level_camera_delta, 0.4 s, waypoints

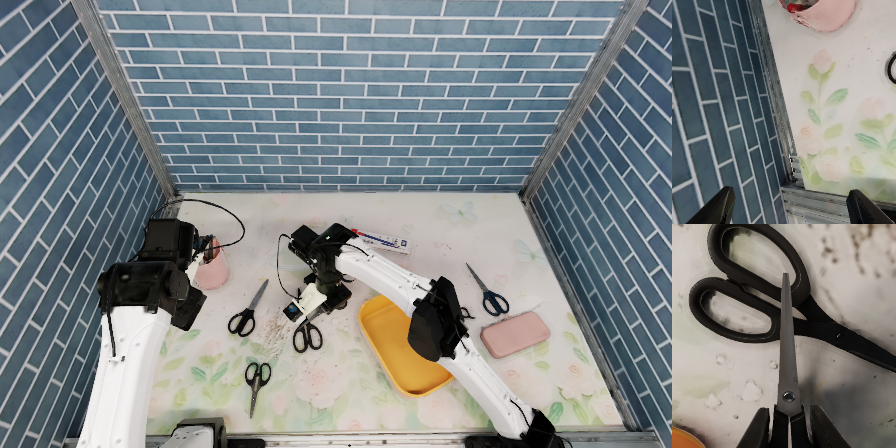R -13 841 435, -7 100 -7, -66 0 75, 23. L -308 626 332, -42 84 34, 83 51 -22, 70. Camera 887, 1 77 64, 100 -2 0

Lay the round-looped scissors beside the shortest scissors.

R470471457505470508495 L499498502501500500501
